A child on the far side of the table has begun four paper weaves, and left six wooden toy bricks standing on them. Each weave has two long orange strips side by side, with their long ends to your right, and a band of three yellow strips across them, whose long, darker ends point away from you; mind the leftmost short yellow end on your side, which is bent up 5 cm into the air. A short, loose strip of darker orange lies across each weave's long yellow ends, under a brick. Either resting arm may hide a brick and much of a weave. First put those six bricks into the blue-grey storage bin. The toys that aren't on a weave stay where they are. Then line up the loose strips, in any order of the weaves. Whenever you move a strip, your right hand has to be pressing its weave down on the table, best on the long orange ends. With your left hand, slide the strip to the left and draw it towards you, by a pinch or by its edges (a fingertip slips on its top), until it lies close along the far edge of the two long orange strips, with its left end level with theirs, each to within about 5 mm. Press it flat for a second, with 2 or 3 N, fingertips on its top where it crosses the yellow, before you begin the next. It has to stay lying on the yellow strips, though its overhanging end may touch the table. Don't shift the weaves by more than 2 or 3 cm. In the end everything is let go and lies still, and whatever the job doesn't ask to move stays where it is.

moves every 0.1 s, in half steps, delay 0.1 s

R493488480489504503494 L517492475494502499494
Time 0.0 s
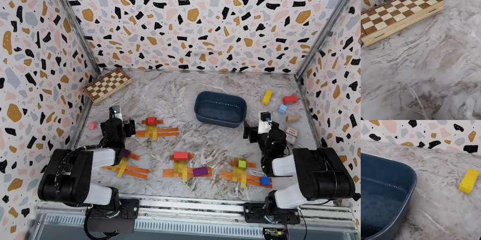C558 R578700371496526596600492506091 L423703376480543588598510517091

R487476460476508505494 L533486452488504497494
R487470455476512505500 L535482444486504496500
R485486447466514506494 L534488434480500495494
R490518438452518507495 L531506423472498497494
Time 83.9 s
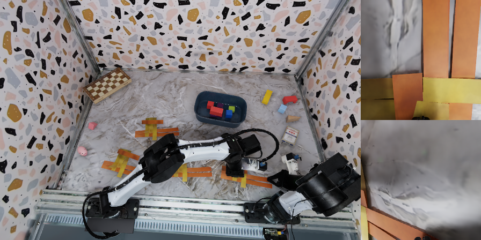C558 R586724313446576536577562485000 L555723321532595494483500401000

R505518496500494493500 L488526505500498507500
R505518496500494493500 L486526504500498507500
R503518495500494493500 L487526502500498507500
R505518496501494491500 L487526502500498507500
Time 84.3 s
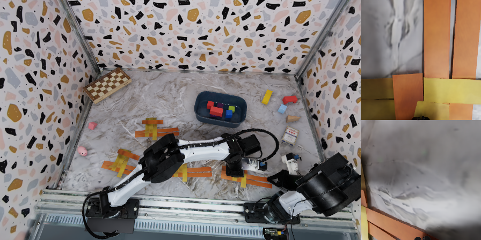C558 R586724313446576536577562485000 L555723321532594494483500401000

R503518495500492493500 L487526502500498507500
R502518497500492493500 L487526502500498507500
R502518497500492493500 L503488506502500497500
R505518496500494493500 L518448508505500484500
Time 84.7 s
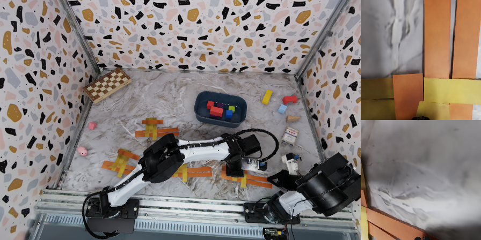C558 R586724313446576536577562485000 L555722321533594494484500401000

R505518496500494493500 L510424511504500489500
R505518496500494493500 L502400513503500495500
R505518496500494493500 L482392515502500497500
R505518496500494493500 L471392518504500498500
R505518496500494493500 L454412515502500501500
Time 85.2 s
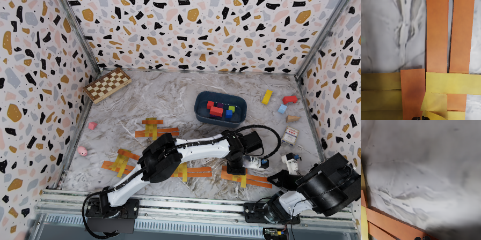C558 R586724313446576536577562485000 L554715323532595495485500401000

R505518496501494491500 L464432509
R503518495500492493500 L466444506
R502518497500492493500 L470450503502504501500
R503518495500492493500 L472446504
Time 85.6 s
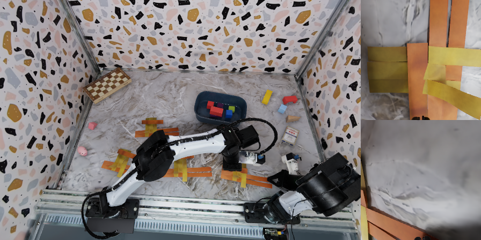C558 R586724313446576536577562485000 L548712323528596494485498401000

R505518496500494493500 L479440508
R505518496500494493500 L482440508503502495500
R505518496500494493500 L482442508503502495500
R503518495500494493500 L483444506503504495500
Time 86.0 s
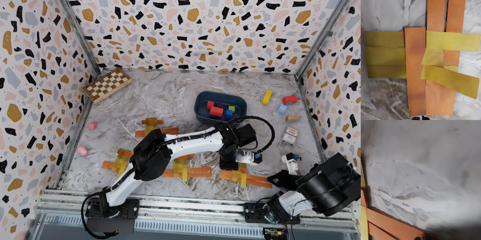C558 R586724313446576536577562485000 L546710324527596494486497401000

R503518495500494493500 L481446505503504495500
R503518495500494493500 L488448505503504495500
R502518497500492493500 L492450505504504493500
R502518497500492493500 L497452505504504493500
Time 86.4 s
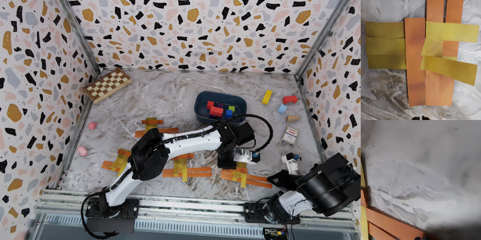C558 R586724313446576536577562485000 L543709324525596493486497401000

R505518496500494493500 L500452504505504491500
R505518496500494493500 L500452504503502490500
R505518496500494493500 L500452504503502490500
R505518496500494493500 L500458504502502492500
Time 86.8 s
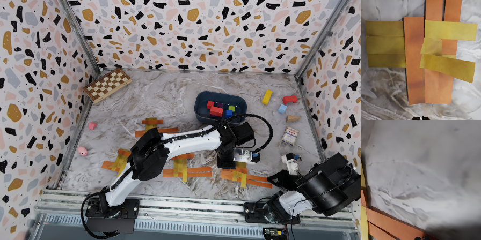C558 R586724313446576536577562485000 L543707324527596494485498401000

R503518495500494493500 L501474503
R503518495500494493500 L502490501
R503518495500492493500 L503498499
R503518495500492493500 L505498499
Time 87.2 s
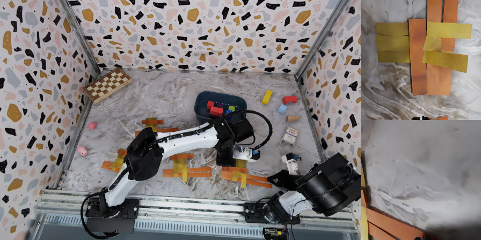C558 R586724313446576536577562485000 L543703325528596494484499401000

R503518495500492493500 L505502499
R503518495500494493500 L504502500
R505518496500494493500 L503504499
R505518496500494493500 L503504499
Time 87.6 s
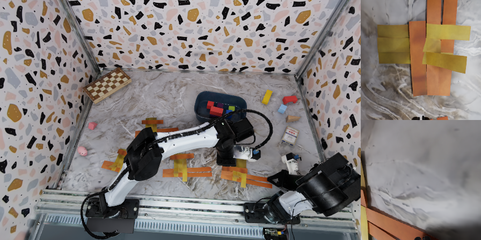C558 R586724313446576536577562486000 L543703325529595494484499401000

R503518495500494493500 L503506499
R503518495500494493500 L502506501
R502518497500494493500 L502506501
R502518497500492493500 L500506500
R517500507510494478500 L474506505500498500514
R530482520520496466500 L445506511501494498508
R551466532527496453500 L420502513501492498509
R561456538527496453500 L422480519503492490500
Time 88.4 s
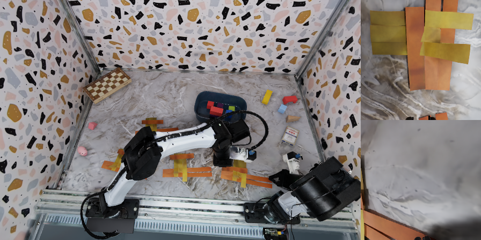C558 R590721315457579543585552490000 L535707325525597493487496401008

R546468529518496469500 L458466517506496485500
R526452520508494482500 L467472513506498485507
R507434511503492490500 L465484507504498489507
R496412507499492495500 L450492506502498492500
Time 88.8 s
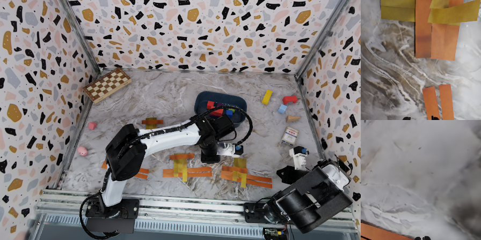C558 R595714319466581548591541494000 L527704328530595495491498400017

R492436502497494498500 L464488506501498494500
R455460497486488504500 L467484509504498493507
R427480494477482507500 L464486506505498491507
R413478498474478508500 L446492505502498492500
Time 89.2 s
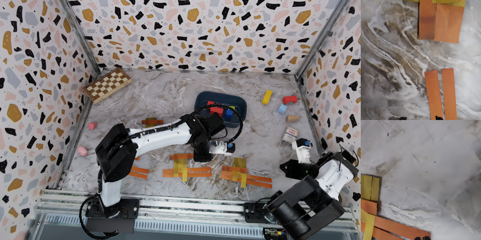C558 R588705320461582541591542503000 L519704330531595496494498400024

R420482502475482504500 L442488508502496492507
R424490504473486503500 L447486511502496492507
R423498505472488500500 L449488507502498492500
R454498508480496498500 L466492503503500495500
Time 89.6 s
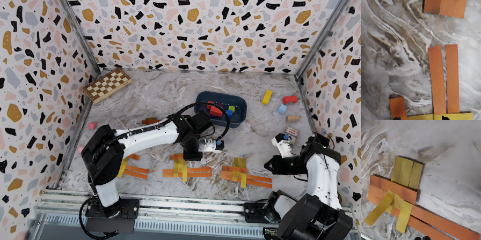C558 R574704320453585524588546511000 L511702332533594497497498400030

R456496516483498497500 L464494502503500495507
R452496523486496496500 L460494502503500495507
R429496526483486497500 L445496503501498494500
R453498525490494497500 L459492503503498495500
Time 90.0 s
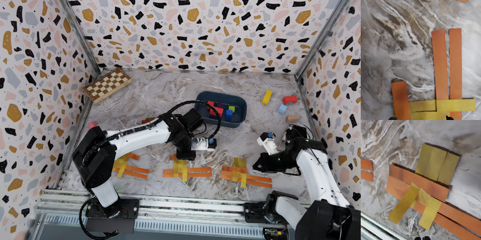C558 R563704319450586509587548514000 L504702333534594498500498400036

R452496530490496497500 L463492504504500493505
R442496531489494498500 L460494502503500495505
R422496531488484500500 L446498501501498494500
R443496529494490499500 L461496500
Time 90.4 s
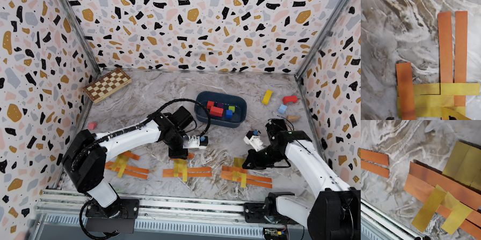C558 R553704320450587496585550515000 L497702335536593499503498400040

R441496530495492501500 L462496498
R429492530492488505500 L459498499500502496500
R414494528490482506500 L449500500500500496500
R429494526493488508500 L458498496
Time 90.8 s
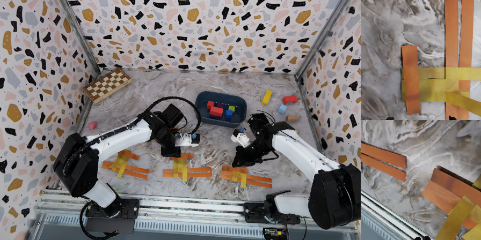C558 R543705322451586484584551518000 L490701337538593501505499400040

R440494523496490507500 L466498491501502498500
R447492520496492507500 L469502489498502499500
R445492519496490507500 L468504488
R451494516496490507500 L469504489
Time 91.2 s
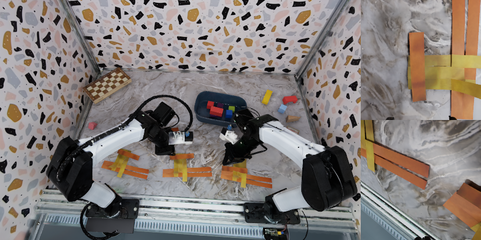C558 R536704324451584477582553519000 L486700338539592502506500400040

R458496512497492505500 L475502488498502499500
R463496511497492505500 L479504485
R467496509497494505500 L480504486
R470496508497494505500 L480504486
